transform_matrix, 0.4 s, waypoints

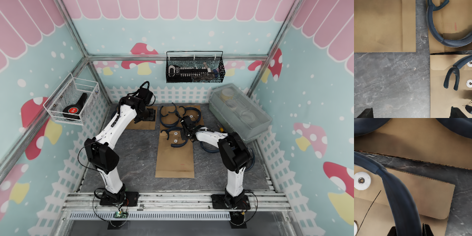R 399 -65 55, 51 13 -85, 26 -96 0, 20. L 392 179 232, 41 0 -91, 1 -100 1, 70. Camera -151 -6 914, 63 1 -78, 2 -100 1
right matrix: 0.822 0.262 0.506 0.399 0.226 -0.965 0.133 -0.065 0.523 0.005 -0.852 0.055; gripper: 0.020
left matrix: 0.911 0.007 0.411 0.392 0.009 -1.000 -0.002 0.179 0.411 0.005 -0.911 0.232; gripper: 0.070

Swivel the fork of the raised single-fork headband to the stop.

right matrix: 0.821 0.288 0.493 0.394 0.249 -0.958 0.145 -0.066 0.514 0.004 -0.858 0.035; gripper: 0.000
